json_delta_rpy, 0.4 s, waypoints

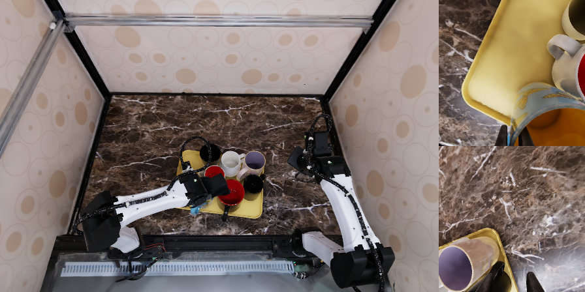R 280 -283 199, 51 3 -86, -46 -83 -30, 31. L 181 98 115, 36 16 -92, 31 -95 -4, 9. Camera -105 20 997, 48 -2 -87, -1 -100 2

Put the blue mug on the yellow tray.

{"right": {"position": {"x": 0.0, "y": 0.2, "z": 0.0}}, "left": {"position": {"x": -1.8, "y": -3.1, "z": -4.5}, "rotation": {"roll": 0.0, "pitch": 0.6, "yaw": -0.4}, "grip": 0.00}}
